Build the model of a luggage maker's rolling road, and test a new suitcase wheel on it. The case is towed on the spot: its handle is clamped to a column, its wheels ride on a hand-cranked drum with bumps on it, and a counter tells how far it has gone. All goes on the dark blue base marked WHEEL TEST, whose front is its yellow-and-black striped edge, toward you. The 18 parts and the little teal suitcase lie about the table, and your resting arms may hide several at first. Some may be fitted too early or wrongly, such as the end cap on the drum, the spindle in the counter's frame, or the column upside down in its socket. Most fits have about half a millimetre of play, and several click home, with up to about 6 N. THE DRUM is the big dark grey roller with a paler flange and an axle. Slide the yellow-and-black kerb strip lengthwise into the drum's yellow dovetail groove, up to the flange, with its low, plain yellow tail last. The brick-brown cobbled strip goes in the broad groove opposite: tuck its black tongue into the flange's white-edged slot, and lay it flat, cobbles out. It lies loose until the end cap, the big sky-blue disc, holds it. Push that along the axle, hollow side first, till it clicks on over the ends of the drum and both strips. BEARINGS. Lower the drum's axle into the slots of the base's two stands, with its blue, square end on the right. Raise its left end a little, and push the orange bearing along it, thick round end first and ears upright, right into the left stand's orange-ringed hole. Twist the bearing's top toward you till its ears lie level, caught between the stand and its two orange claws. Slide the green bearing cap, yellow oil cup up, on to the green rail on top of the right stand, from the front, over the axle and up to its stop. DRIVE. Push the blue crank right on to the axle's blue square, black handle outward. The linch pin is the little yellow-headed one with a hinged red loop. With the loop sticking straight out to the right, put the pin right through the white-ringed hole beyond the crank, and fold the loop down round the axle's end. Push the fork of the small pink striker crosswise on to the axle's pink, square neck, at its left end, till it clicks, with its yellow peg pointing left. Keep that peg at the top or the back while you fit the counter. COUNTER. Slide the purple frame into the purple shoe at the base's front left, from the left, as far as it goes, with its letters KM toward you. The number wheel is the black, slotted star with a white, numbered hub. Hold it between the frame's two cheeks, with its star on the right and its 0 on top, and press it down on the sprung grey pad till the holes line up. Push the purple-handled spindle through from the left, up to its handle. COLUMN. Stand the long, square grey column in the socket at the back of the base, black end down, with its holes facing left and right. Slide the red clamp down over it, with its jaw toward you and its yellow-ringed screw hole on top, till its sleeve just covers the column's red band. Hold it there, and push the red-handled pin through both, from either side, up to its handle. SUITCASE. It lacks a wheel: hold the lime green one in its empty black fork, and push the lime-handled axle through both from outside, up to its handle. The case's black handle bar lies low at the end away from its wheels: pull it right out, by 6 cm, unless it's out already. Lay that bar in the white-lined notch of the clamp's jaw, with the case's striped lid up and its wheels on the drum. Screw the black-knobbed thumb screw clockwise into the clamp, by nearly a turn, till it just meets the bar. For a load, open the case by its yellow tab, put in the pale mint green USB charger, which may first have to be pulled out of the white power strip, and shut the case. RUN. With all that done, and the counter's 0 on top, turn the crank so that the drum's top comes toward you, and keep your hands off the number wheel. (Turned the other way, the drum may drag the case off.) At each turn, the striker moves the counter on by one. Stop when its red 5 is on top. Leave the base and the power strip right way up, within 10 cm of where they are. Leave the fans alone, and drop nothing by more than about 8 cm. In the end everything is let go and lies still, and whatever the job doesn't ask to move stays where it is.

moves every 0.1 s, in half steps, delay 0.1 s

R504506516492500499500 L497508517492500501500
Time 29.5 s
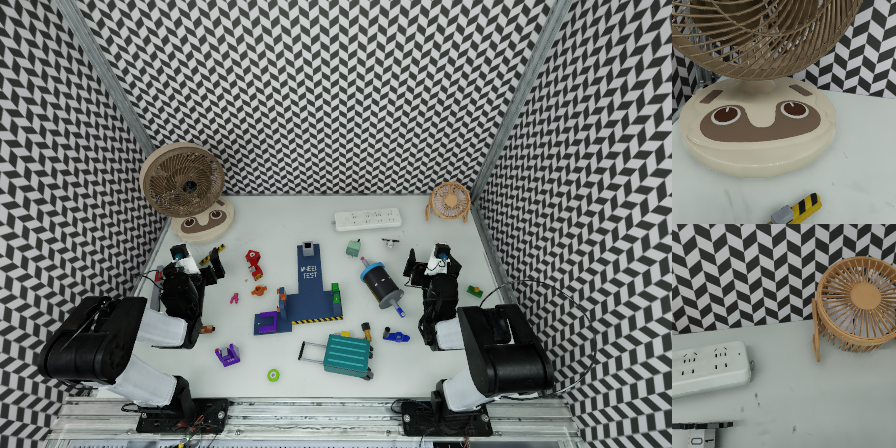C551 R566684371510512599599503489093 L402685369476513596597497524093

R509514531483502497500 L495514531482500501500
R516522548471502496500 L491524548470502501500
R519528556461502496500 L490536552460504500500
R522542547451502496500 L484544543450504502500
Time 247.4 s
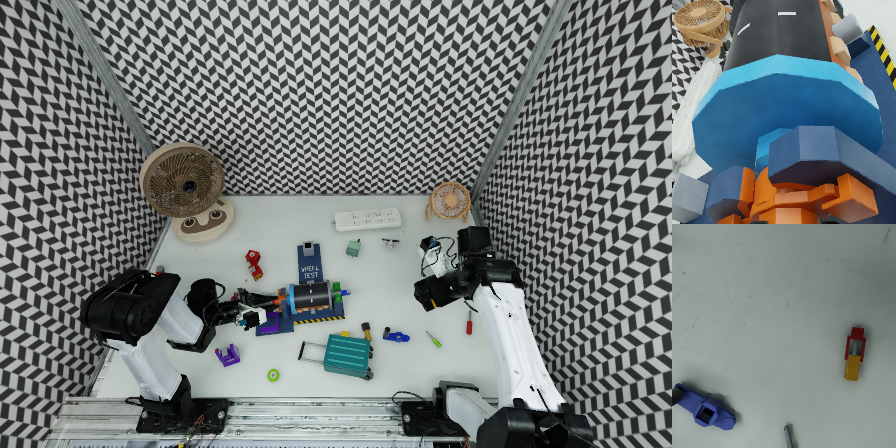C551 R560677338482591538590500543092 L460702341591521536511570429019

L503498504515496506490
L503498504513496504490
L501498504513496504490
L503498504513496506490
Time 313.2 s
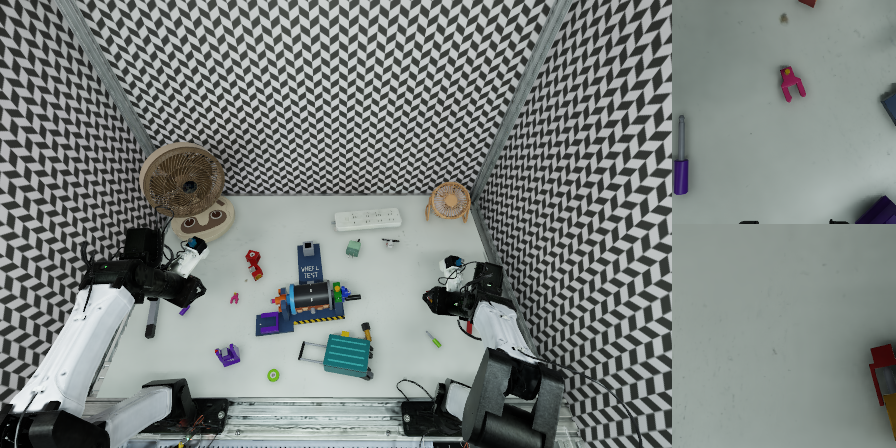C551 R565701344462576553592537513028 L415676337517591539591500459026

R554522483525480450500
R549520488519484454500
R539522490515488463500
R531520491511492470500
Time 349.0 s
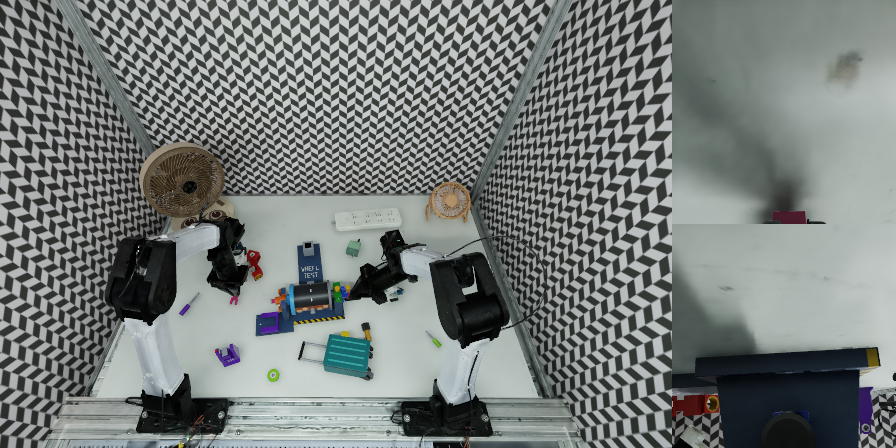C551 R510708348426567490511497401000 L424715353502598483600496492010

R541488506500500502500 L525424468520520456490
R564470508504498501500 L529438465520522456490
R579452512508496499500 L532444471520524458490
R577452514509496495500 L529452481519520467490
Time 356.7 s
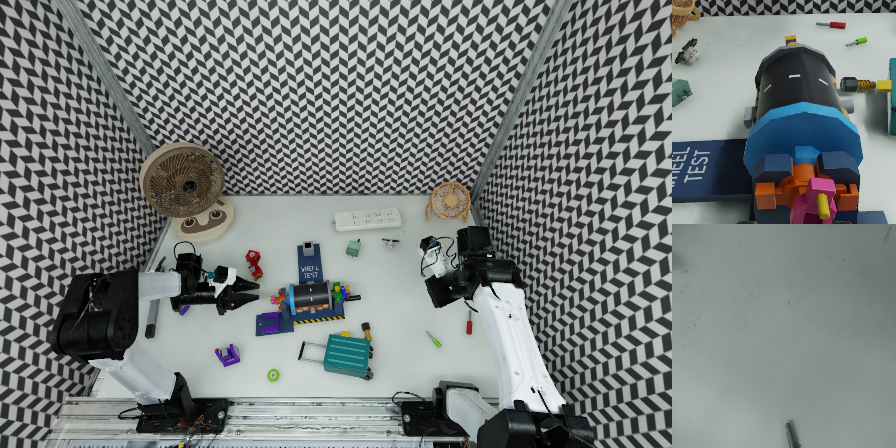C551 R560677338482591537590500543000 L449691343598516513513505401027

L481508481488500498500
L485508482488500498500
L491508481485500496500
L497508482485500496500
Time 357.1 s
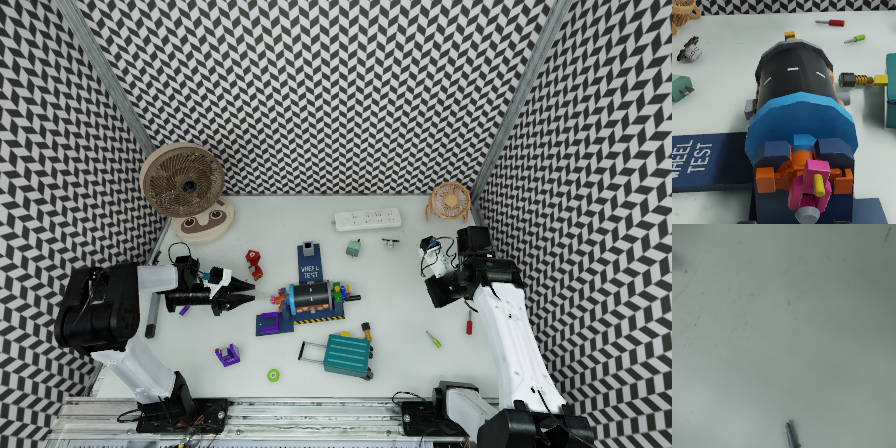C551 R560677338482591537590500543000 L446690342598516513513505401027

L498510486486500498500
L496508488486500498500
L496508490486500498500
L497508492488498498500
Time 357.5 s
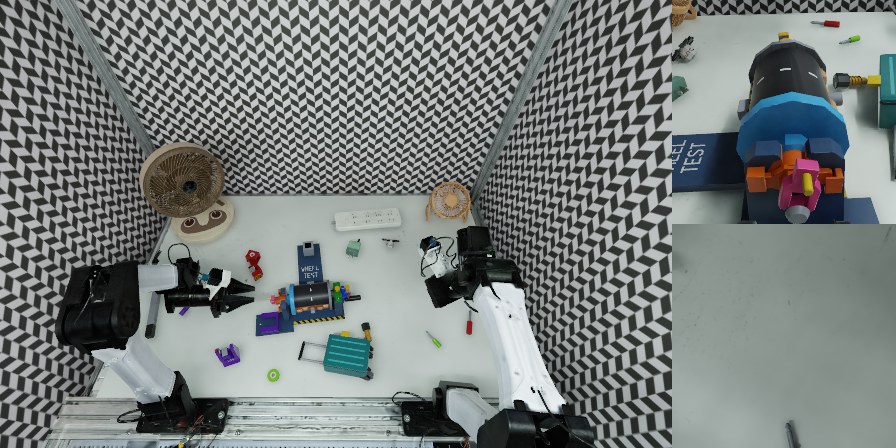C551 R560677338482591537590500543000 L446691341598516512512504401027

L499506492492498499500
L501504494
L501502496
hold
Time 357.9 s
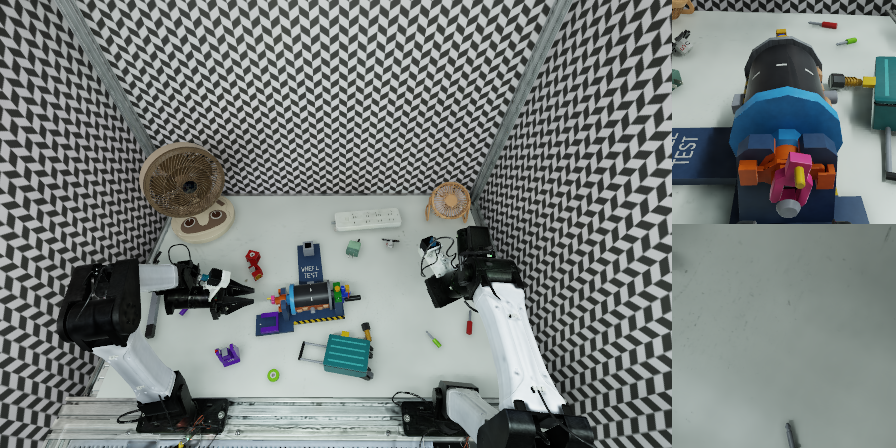C551 R560677338482591537590500543000 L446692340598516512513499401027

hold
hold
hold
hold
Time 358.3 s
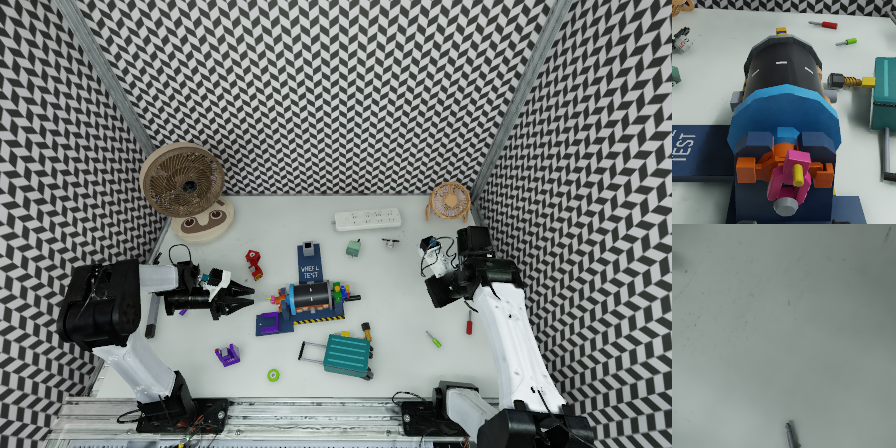C551 R560677338482591537590500543000 L446692340598516513513498401027

hold
hold
hold
hold
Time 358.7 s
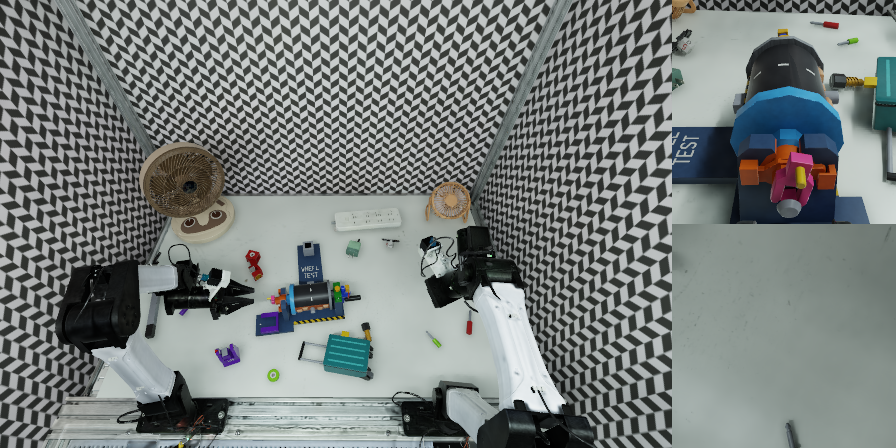C551 R560677338482591537590500543000 L446691340598516513513499401027

L508502497504502510500
L515502494509502517500
L519504495515500530500
L520508501518500536500
L516512510513498534500
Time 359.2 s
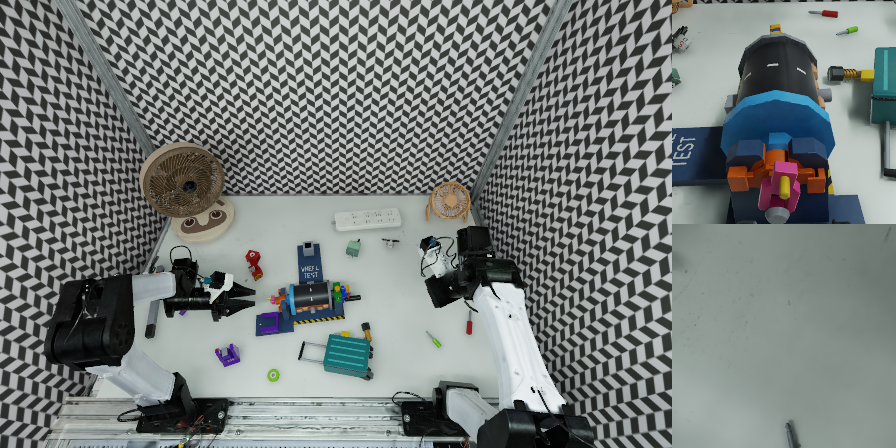C551 R560677338482591537590500543000 L448690338597522513512506401027

L512516514511494533500
L512520510511494535500
L509516509511494531500
L508512513513494528500
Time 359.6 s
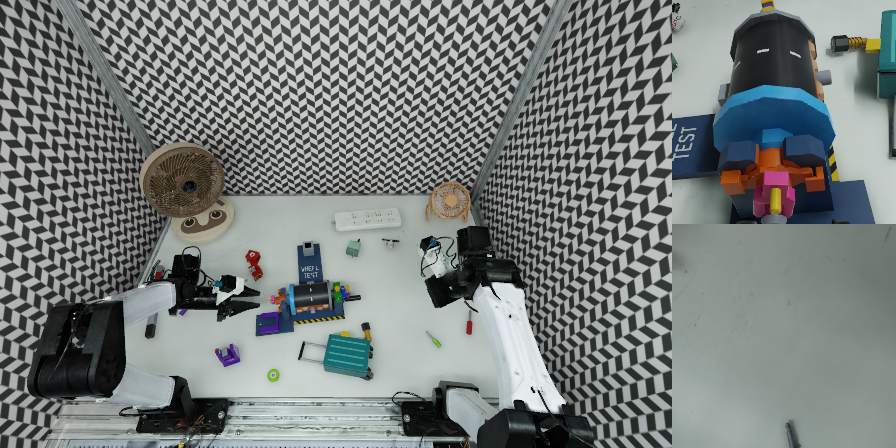C551 R560677338482591537590500543000 L450690337592535516511514402027

L506514513510494527500
L504514510507496521500
L500512512506496513500
L498510510504496510500
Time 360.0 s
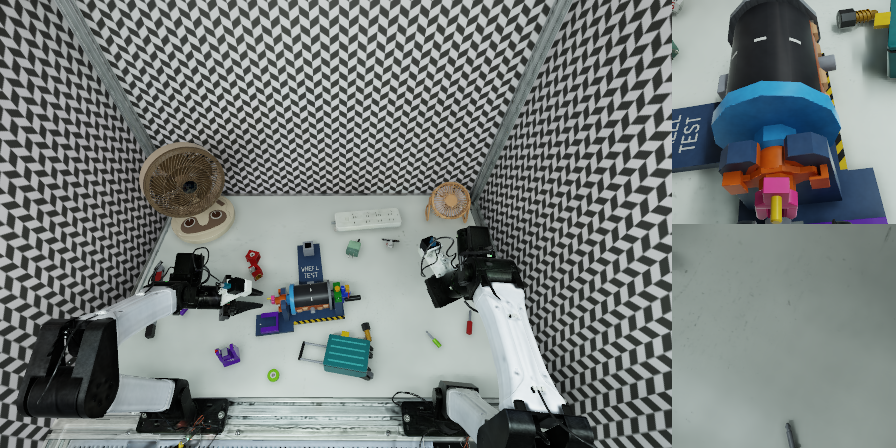C551 R560677338482591537590500543000 L452691337588543518511520403027

L500508510503498506500
L499506508503500506500
L501504508
L501504508
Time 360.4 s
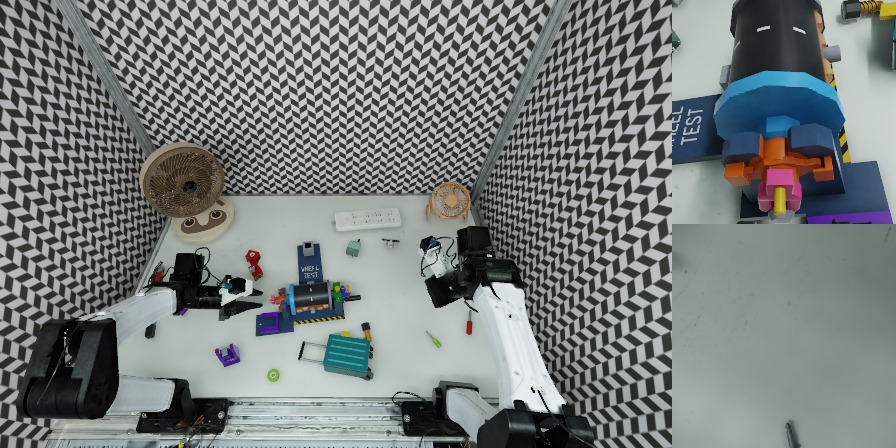C551 R560677338482591537590500543000 L451692338587545519511520403027

L501502508
L499500506
L499500506
L501498504
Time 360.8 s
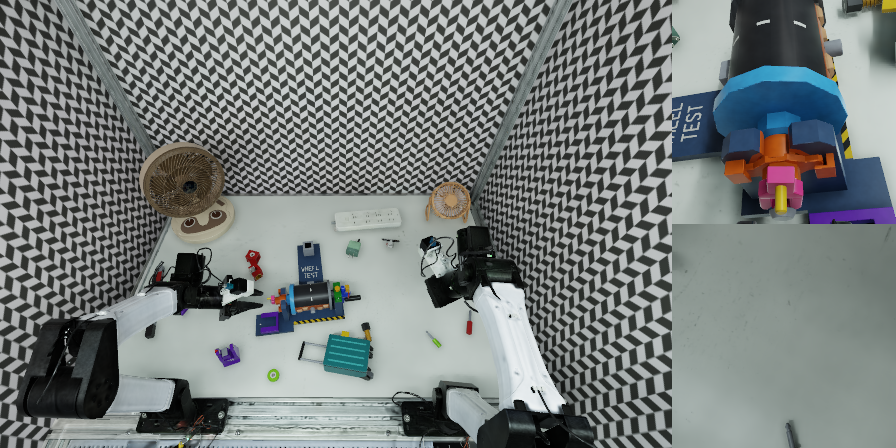C551 R560677338482591537590500543000 L451692338586546520511520403027

L501498504
hold
hold
hold
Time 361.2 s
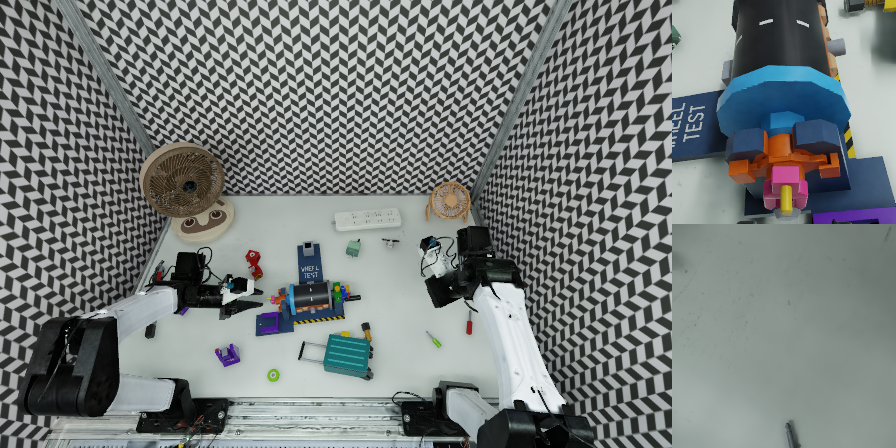C551 R560677338482591537590500543000 L451692339586546520511521403027

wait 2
L504502499
L506504501
L508506501
L510508500
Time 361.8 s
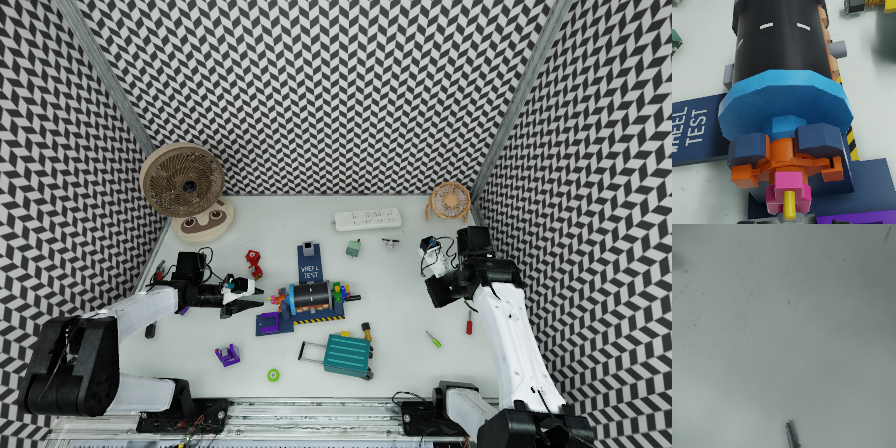C551 R560677338482591537590500543000 L452692339587546520510523403027

L510510500
L510512498496496501500
L508514499494496503500
L508516497494496503500
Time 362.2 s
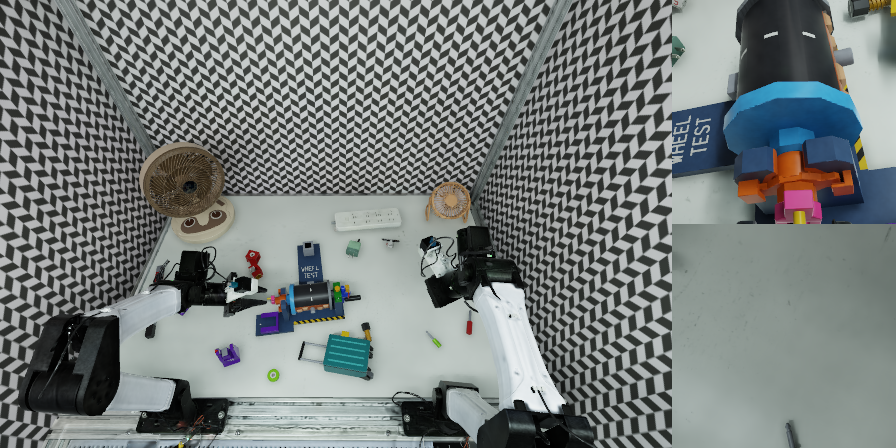C551 R560677338482591537590500543000 L454692340587546520509524403027

L510518496494496501500
L512520496494496501500
L509518495492496501500
L510518496494496501500
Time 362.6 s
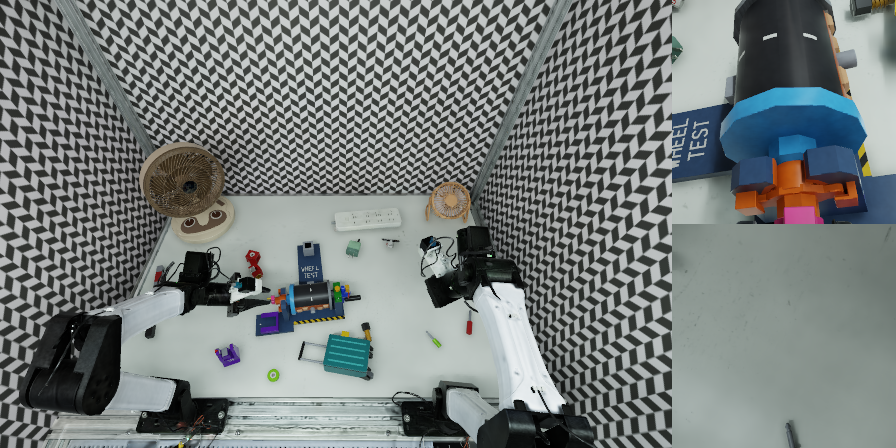C551 R560677338482591537590500543000 L456693340586546520509524403027

L510518498494496499500
L508518497494496499500
L503516495494496499500
L499510496494496501500
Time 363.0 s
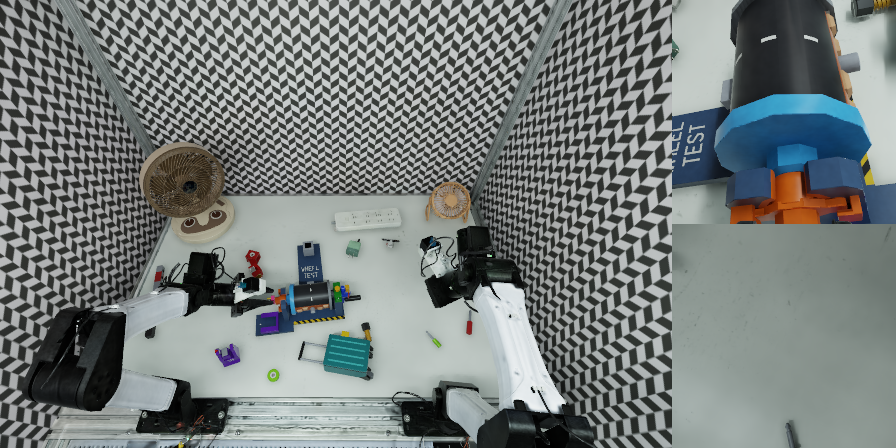C551 R560677338482591537590500543000 L458694341586546520509524403027

L497510494494496501500
L499510492494498501500
L499510492494498501500
L499510492
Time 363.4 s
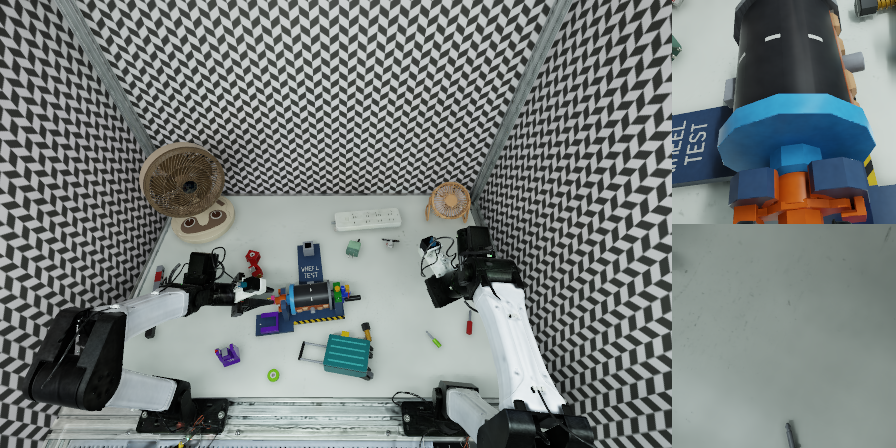C551 R560677338482591537590500543000 L458694341586546520510524403027

L499508494
L499504496
hold
hold
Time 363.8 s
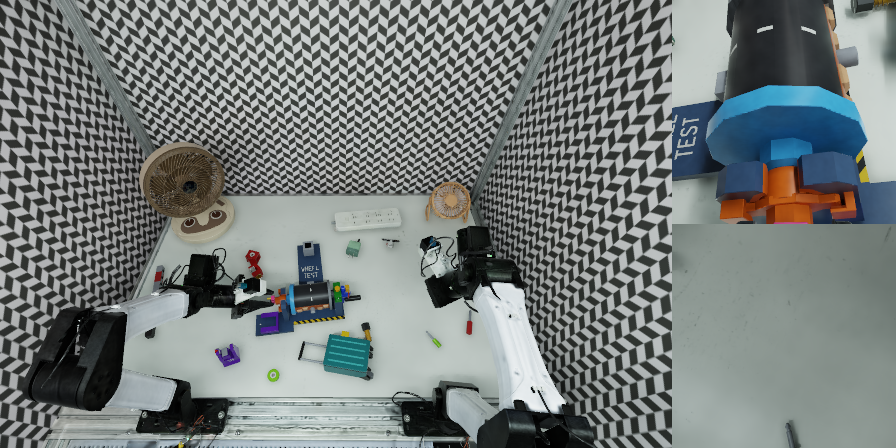C551 R560677338482591537590500543000 L458695340586547520511521403027

hold
L500498500502500500473
L500498500500500500473
L500500500500500500490
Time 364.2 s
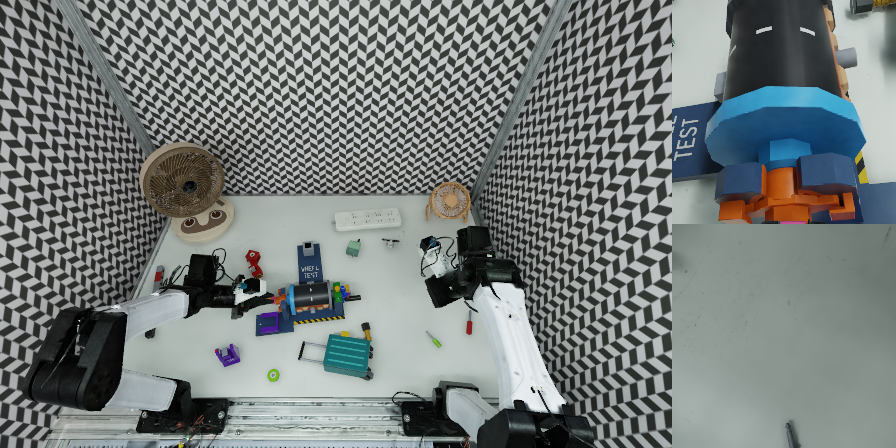C551 R560677338482591537590500543000 L458695340586547520511522403011

L500500500500500500490
L498500500500500500490
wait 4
L496500503493498497490
L497500505487498494490
L497500505483498493490
L497500505476498490490
L497500505474498490490
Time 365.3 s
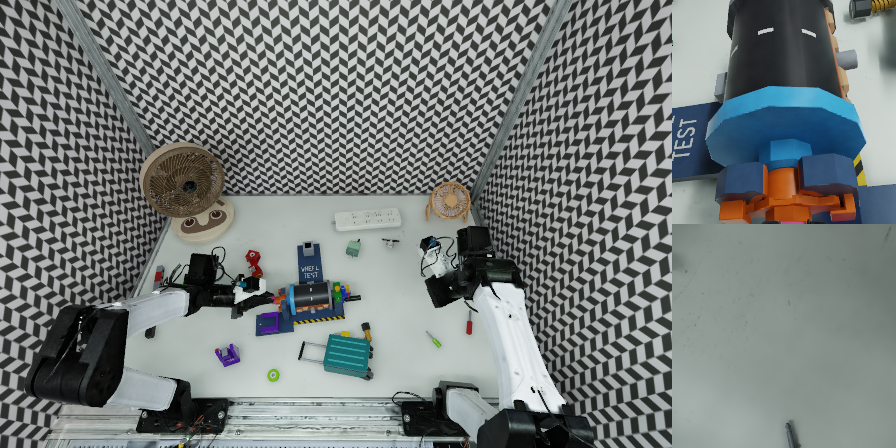C551 R560677338482591537590500543000 L458695340587546518511518402011

L497500505474498490490
L497500505474498492490
L497500505474498492490
L497500505474498492490
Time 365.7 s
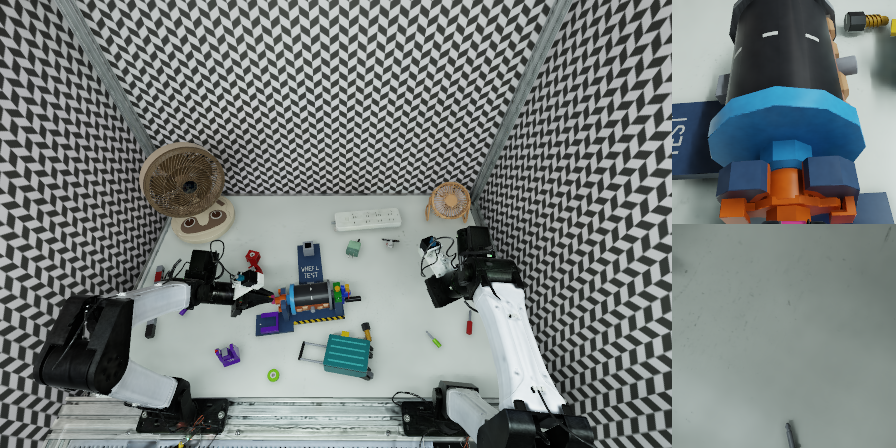C551 R560677338482591537590500543000 L457695341589544514512507401011

L497500505474498490490
L496500503481498493490
L498500500485498496490
L498500500490498498490
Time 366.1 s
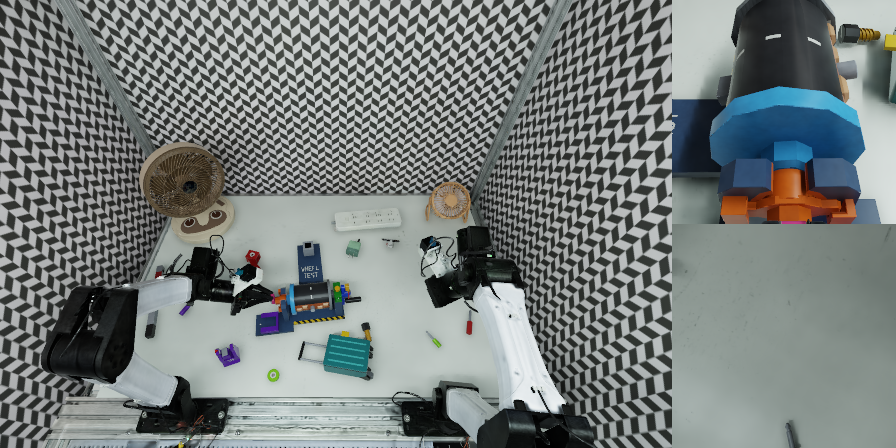C551 R560677338482591537590500543000 L457695342590541511513498401011

L498500500491498497490
L498500500492500499490
L498500500494500499490
L500502500
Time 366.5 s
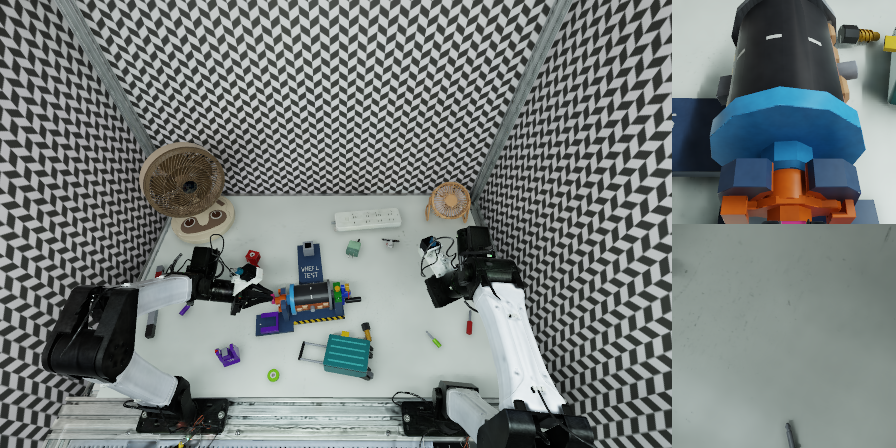C551 R560677338482591537590500543000 L457695342590542510513496401011

L500502500494500499490
L500502502491500497490
L498508500488500500490
L498512498486500500490
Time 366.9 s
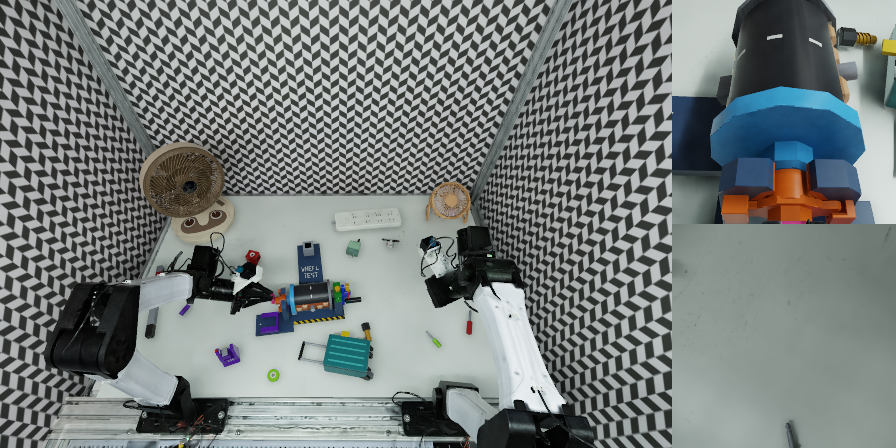C551 R560677338482591537590500543000 L457695342591541509513492401011

L497512496486500502490
L498512498486500502490
L498512498488500504490
L498514498488500504490
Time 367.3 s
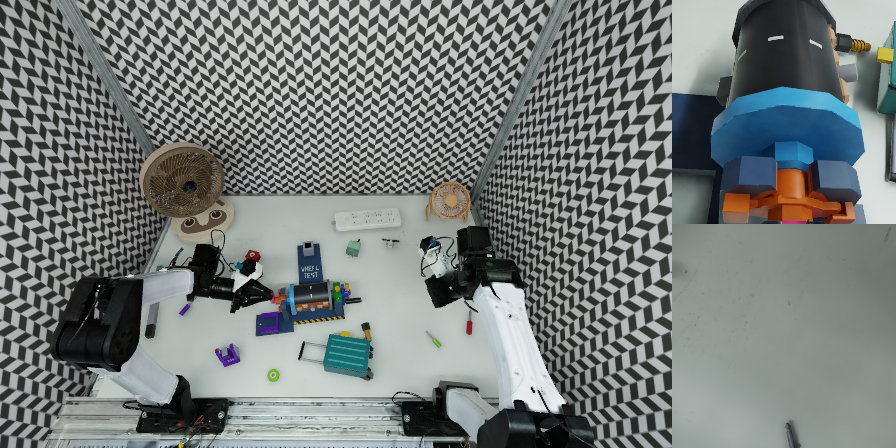C551 R560677338482591537590500543000 L457695343592540506513486402011

L499518496492500503490
L499522496495500505490
L499524494497500505490
L499528494497500507490
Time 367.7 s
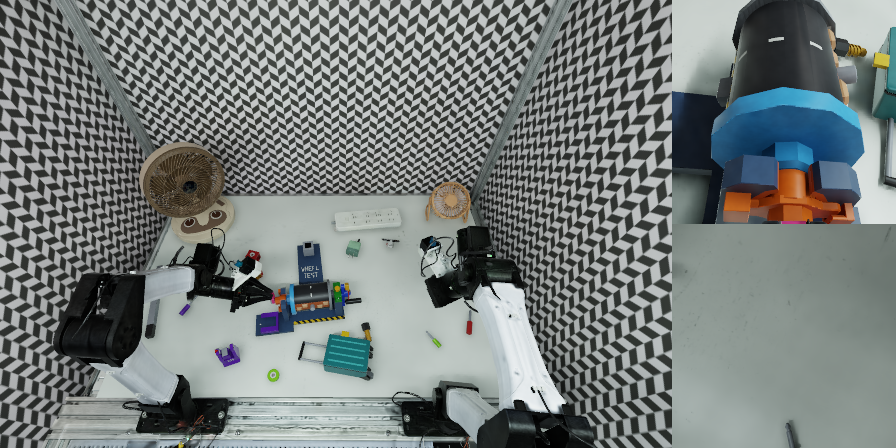C551 R560677338482591537590500543000 L457695343592538505513482402011

L498532490495500509490
L498538486494500511490
L496542484492500515490
L496538486494500515490
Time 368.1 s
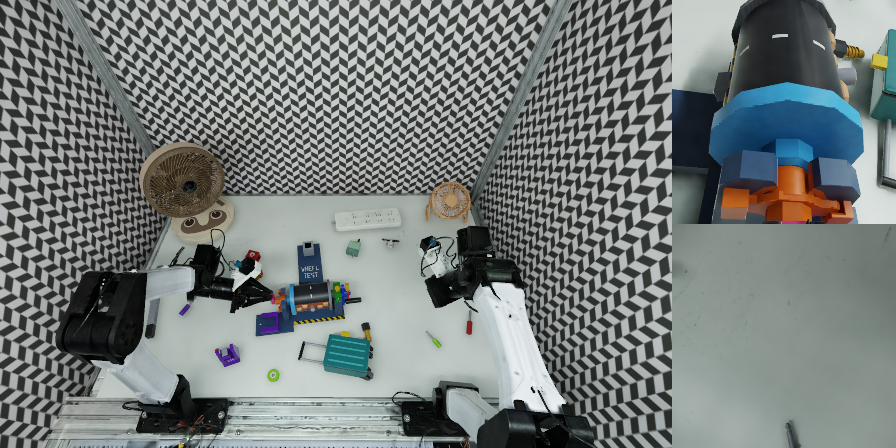C551 R560677338482591537590500543000 L457697343593538504513480403011

L496536484494500515490
L495538483492500515490
L495538481492500515490
L495542479490500516490
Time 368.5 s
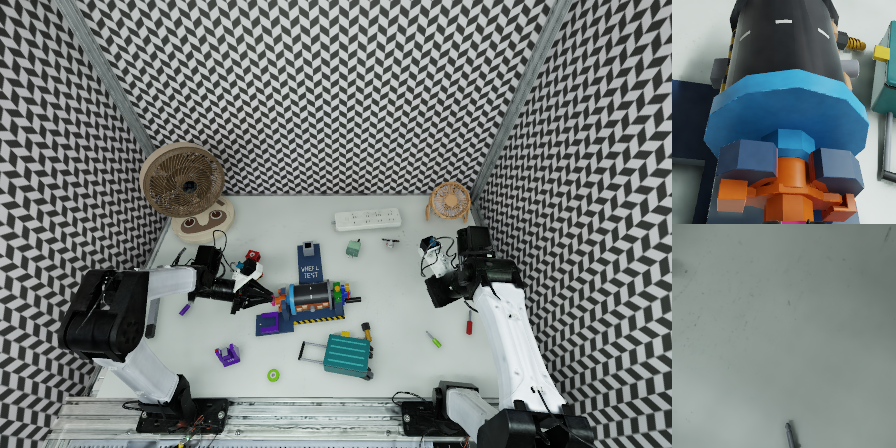C551 R560677338482591537590500543000 L457698342592539504513479403011

L494546475489500518490
L494548475489500518490
L493550471487500518490
L493556467485500519490
L493556467485500521490
L492560465483500521490
L490566461479500523490
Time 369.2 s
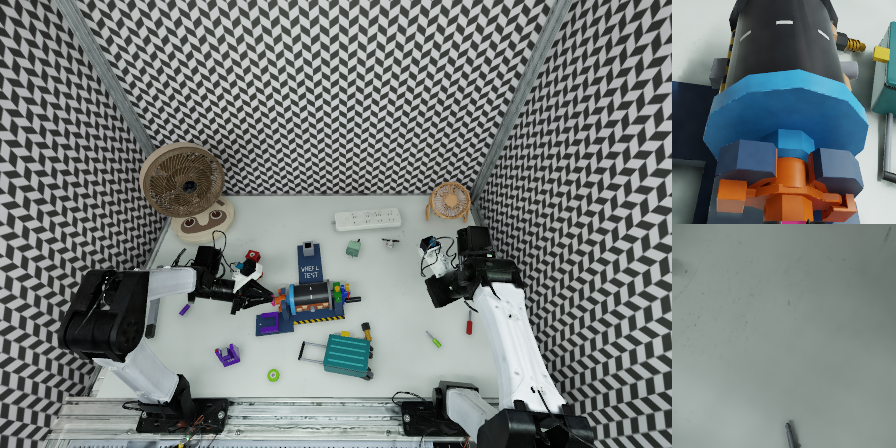C551 R560677338482591537590500543000 L457698342592538504513479403011

L490566461480500525490
L500500500500500500490
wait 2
L502504498
L502504498498500502514
L502504498500500502512
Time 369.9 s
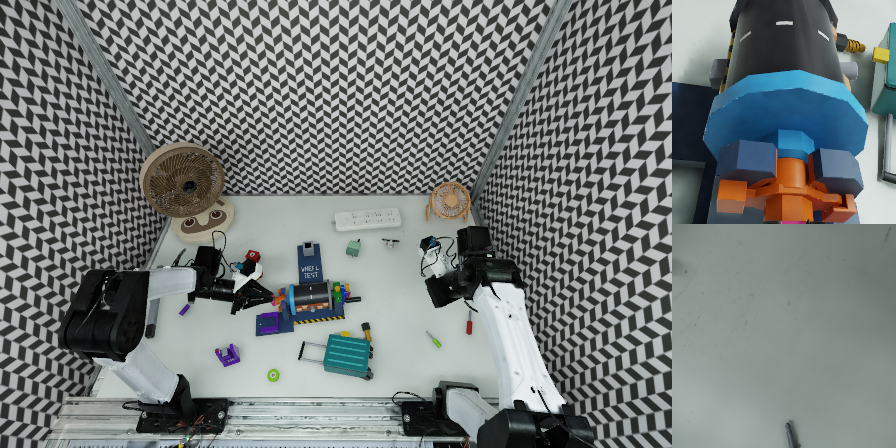C551 R560677338482591537590500543000 L457698342592538504513479403011

L484498499500500502510
L467488499
L463460498499504508524
L461434498500506516524
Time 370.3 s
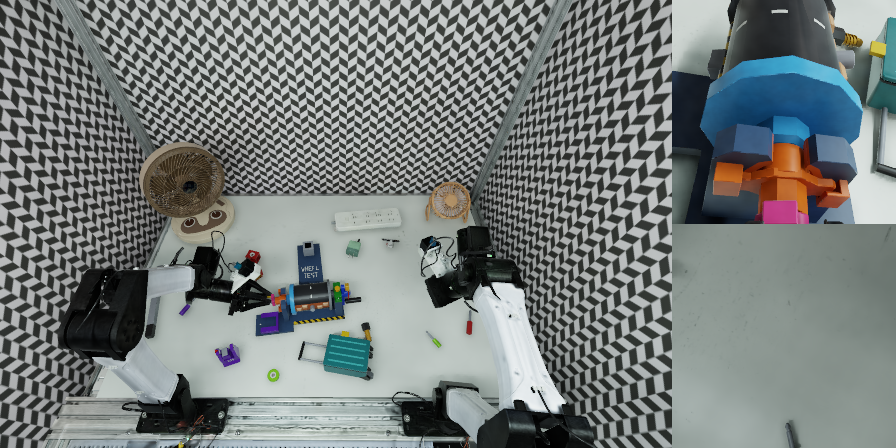C551 R560677338482591537590500543000 L454698342592540503514477404028

L485406480496512529512
L502384461494514537500
L507378438493512544500
L508384420489510546500
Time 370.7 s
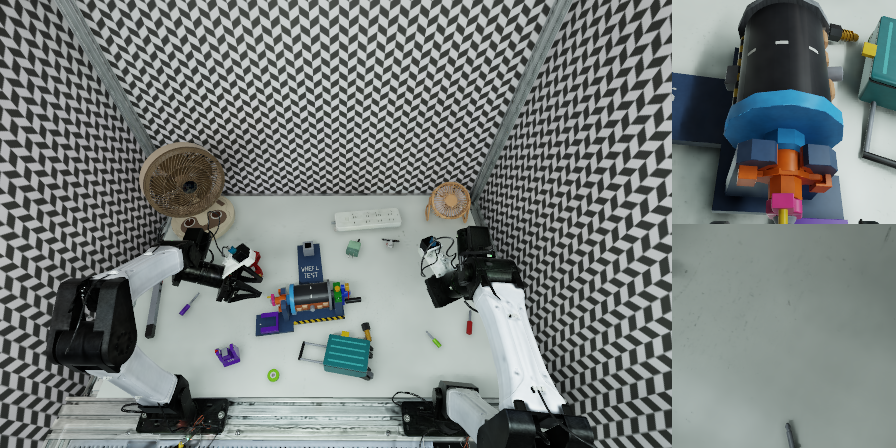C551 R560677338482591537590500543000 L452683343585552501513480403045

L493420406481502549500
L483448403480498552500
L471488407480494554500
L467508416484494555500
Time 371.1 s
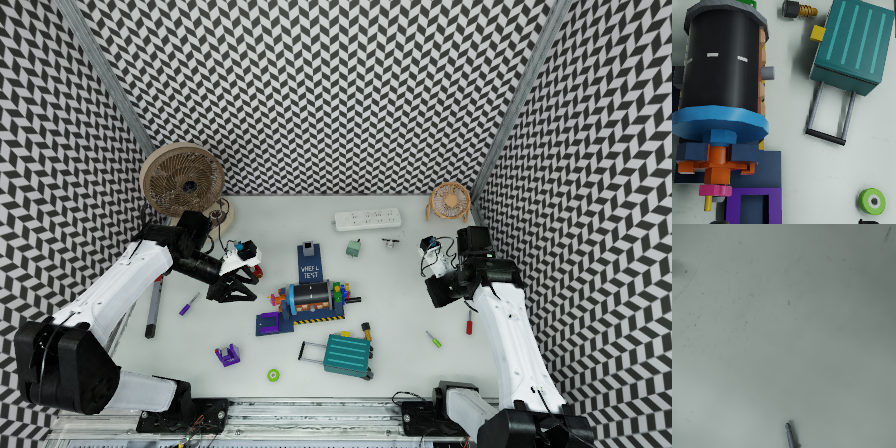C551 R560677338482591537590500543000 L453669331571570495513479403045

L461532431490492554500
L459548442494492554500
L454568452498490553500
L454578463500490553500
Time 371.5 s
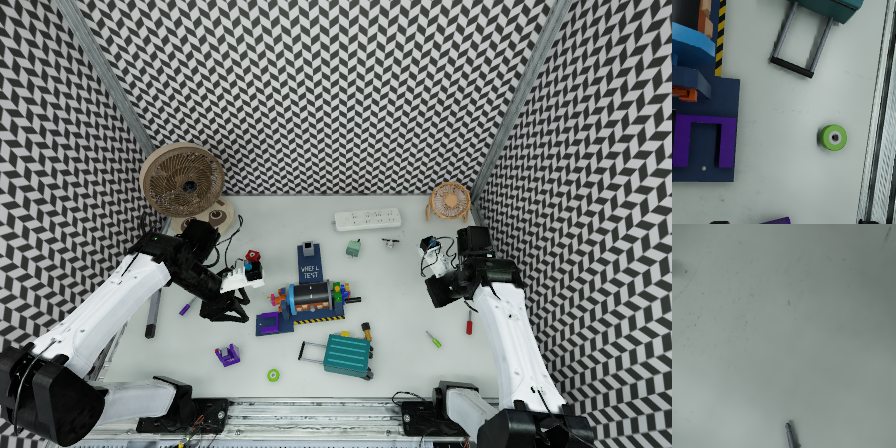C551 R560677338482591537590500543000 L449674320550586490520477405045

L463558482506490538500
L465556493511490535500
L465560499515492532500
L471558496515494530500
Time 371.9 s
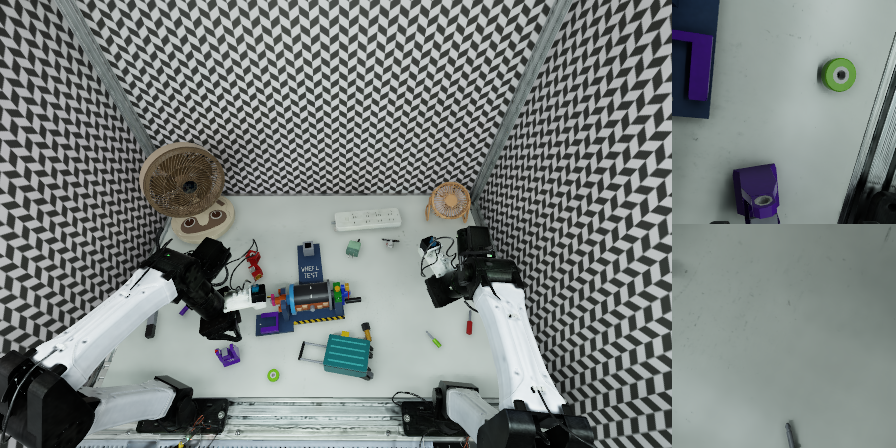C551 R560677338482591537590500543000 L443685313530595488527479406045

L469560499516494528500
L472554504518494526500
L473550506520494523500
L479540509519494519500
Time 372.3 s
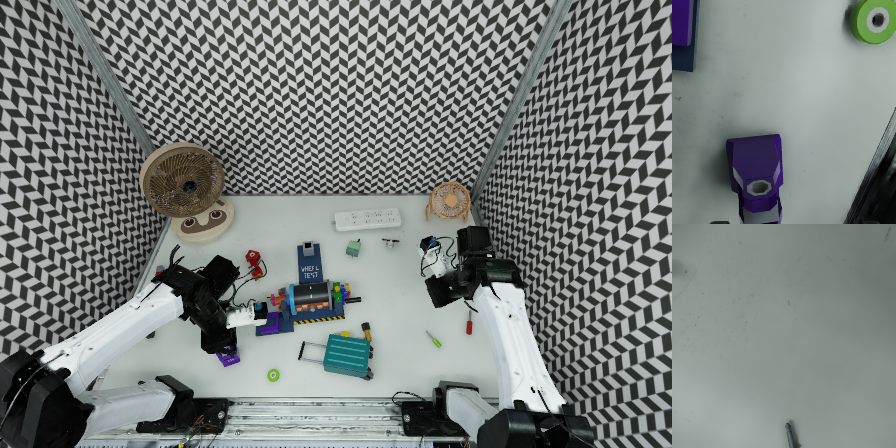C551 R560677338482591537590500543000 L438695310514598489531485406045

L488524514518496511500
L490518516516496510500
L492516513515498508500
L491518507513498508500
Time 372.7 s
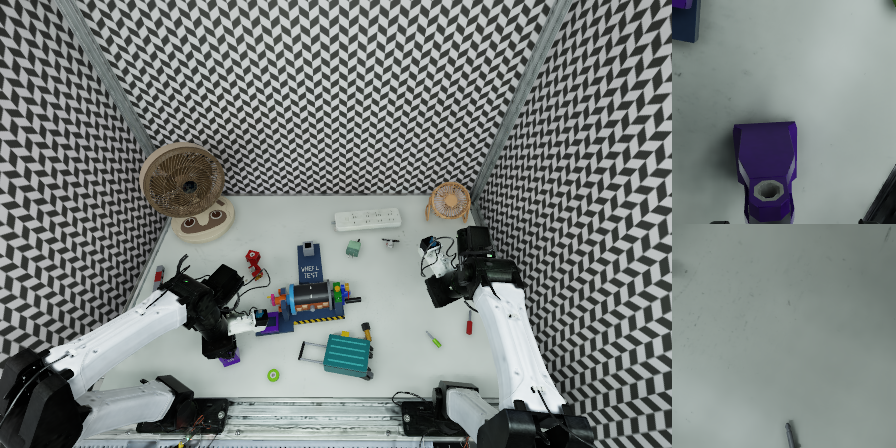C551 R560677338482591537590500543000 L435700309506600493534492406045

L491518505513498506500
L493514507513498504500
L493512509513498504500
L495512509513500504500
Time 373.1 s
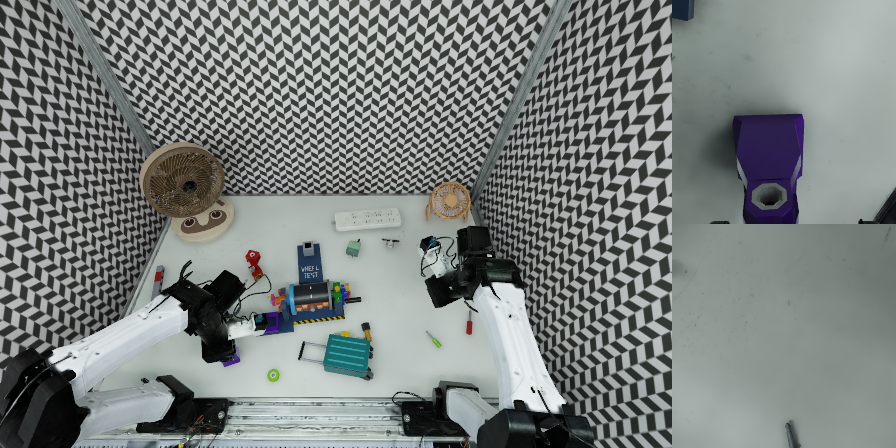C551 R560677338482591537590500543000 L433703308501600495535495406045

L497510509511500504500
L499506508510500502500
L502502510510500498500
L502502510508500499500
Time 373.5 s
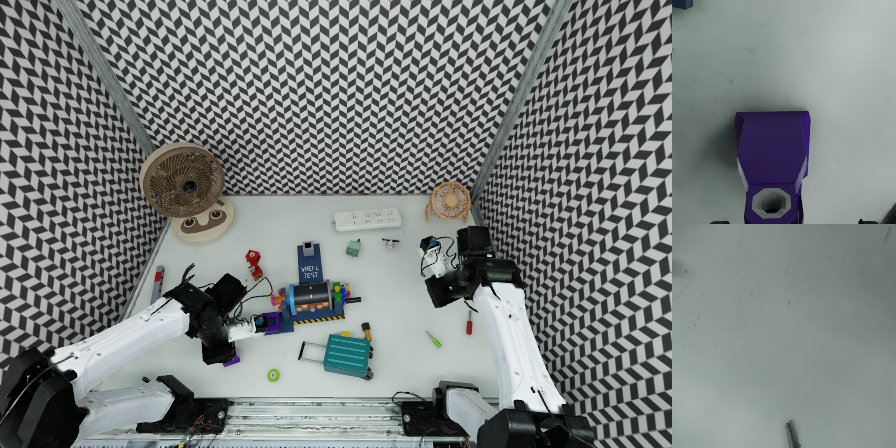C551 R560677338482591537590500543000 L432705308499600497535497406045

L501500508508500499500
L503500508508500499500
L503500506508500497500
L503500506
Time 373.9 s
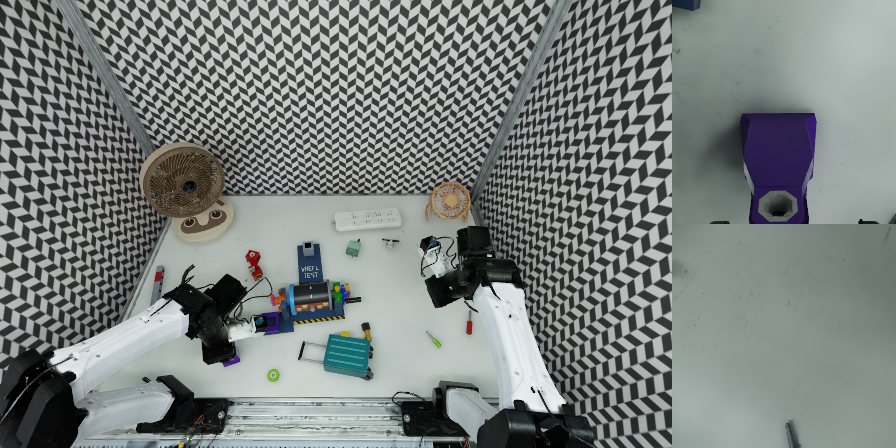C551 R560677338482591537590500543000 L432705309499600499535499406045

hold
hold
hold
hold
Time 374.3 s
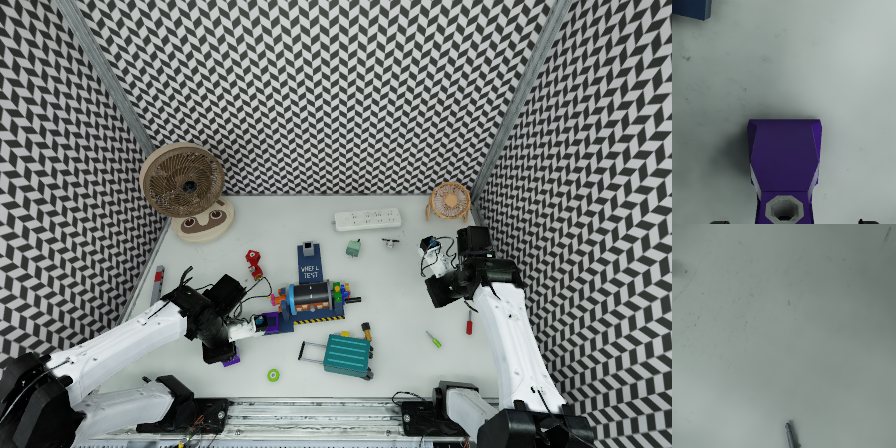C551 R560677338482591537590500543000 L433705310500600501535501406045

hold
L498518500
L496532501
L496536501498502500500
L499534504
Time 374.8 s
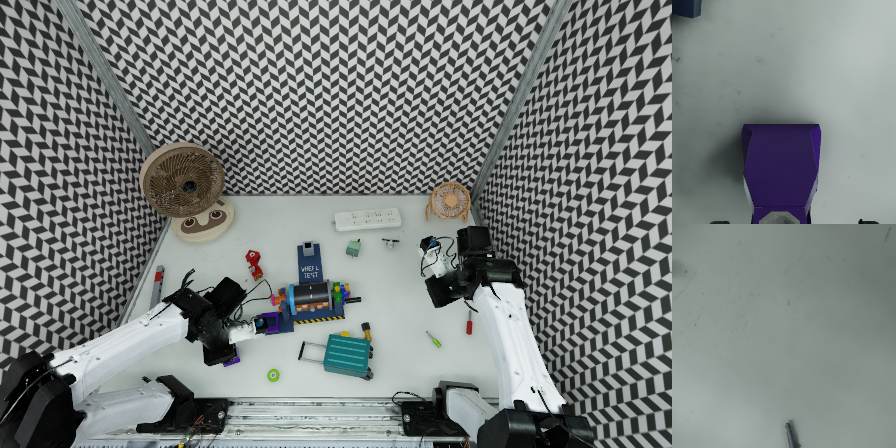C551 R560677338482591537590500543000 L432708309499600500535500406045

L502528510
L503524508
L503520508
L503514506
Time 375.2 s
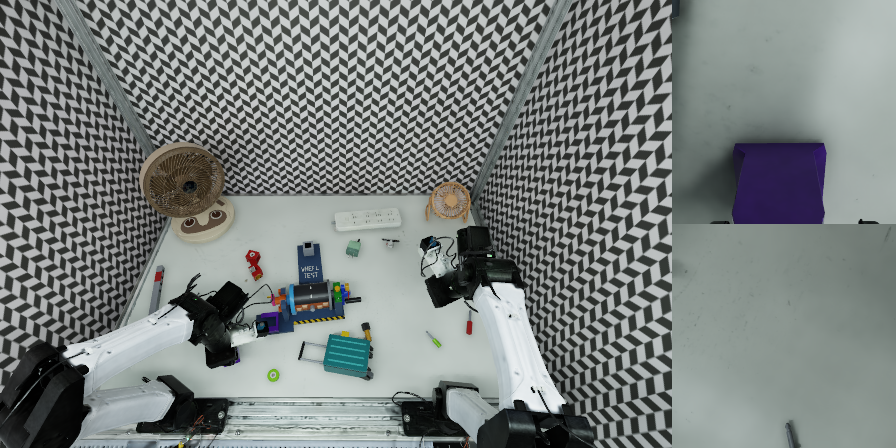C551 R560677338482591537590500543000 L432712309499600500534500406045

L501516506
L501518504
L500520502
L500514502
